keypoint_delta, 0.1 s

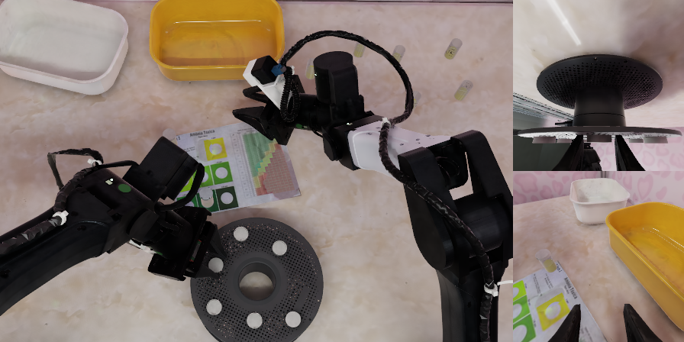R -2 812 462, -86 38 34, 38 3 92, 41. L -46 796 181, 56 81 -19, 33 0 94, 31. Camera 877, 2 92 38, 100 -2 0

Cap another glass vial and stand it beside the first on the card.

R535480507506498535528494534 L499501500490500471511500530
